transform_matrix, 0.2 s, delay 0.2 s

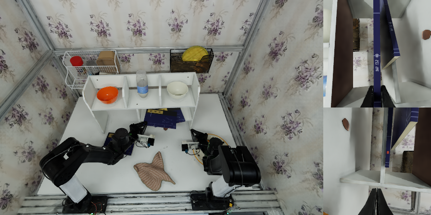R 335 -245 114, 91 40 -14, 13 5 99, 0. L 360 21 160, 80 -59 -11, -9 7 -99, 8. Camera -144 -63 876, 66 -1 -75, -2 -100 -1
right matrix: -0.405 0.131 0.905 0.335 0.914 0.047 0.402 -0.245 0.010 0.990 -0.139 0.114; gripper: 0.000
left matrix: -0.594 -0.088 0.800 0.360 -0.804 0.066 -0.590 0.021 -0.001 -0.994 -0.110 0.160; gripper: 0.008

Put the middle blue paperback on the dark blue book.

left matrix: -0.682 -0.015 0.732 0.297 -0.732 0.015 -0.681 0.017 -0.001 -1.000 -0.021 0.189; gripper: 0.000
